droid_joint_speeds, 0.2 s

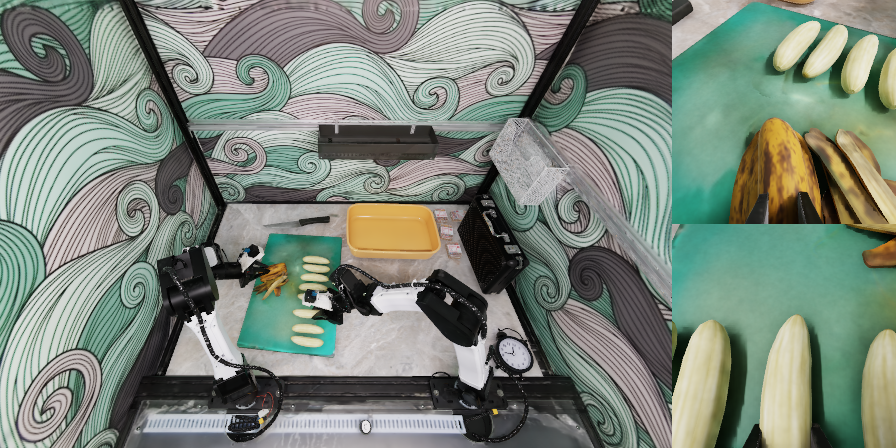R joints 53 117 62 6 -28 -25, 222 125 28, -1 75 -66, 100 0 -2, 24. L joints 24 118 68 -42 60 91, 373 309 49, 34 -80 -50, -92 -39 1, 15. Camera -134 62 892, 65 0 -76, 0 -100 0

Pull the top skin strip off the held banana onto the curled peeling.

[0.00, 0.00, 0.01, 0.00, 0.00, 0.00, 0.77, 0.00, 0.00, 0.00, 0.00, 0.00, 0.00, 0.87]
